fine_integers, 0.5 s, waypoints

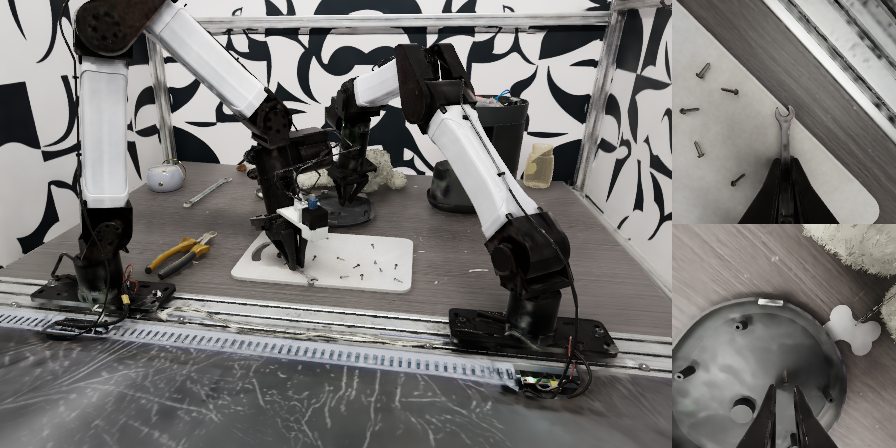R 455 1 25, 21 14 -97, 67 -74 4, 16. L 137 42 23, -23 -25 -94, -70 71 -2, 8. Camera -550 -138 393, 91 15 -39, 16 -99 0
45507,55,2468,-28595,-11062,-3801,1592,13656,4249,2281,10608,-26090,2117,823

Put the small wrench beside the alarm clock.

43466,-720,5072,-28511,-11285,-3700,1644,14602,5907,4958,11131,-26017,1987,0
